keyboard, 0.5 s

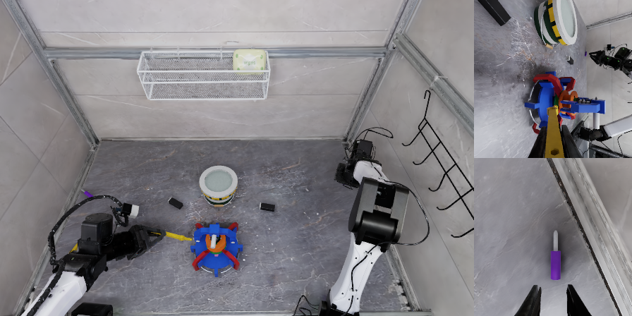R 424 836 614, 19 87 46, 93 0 -38, 27. L -225 753 346, 72 49 49, 55 -84 2, 10. Camera 885, 0 76 65, 100 0 0

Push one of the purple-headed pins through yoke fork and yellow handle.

R> d7 f24 w11 L> x10
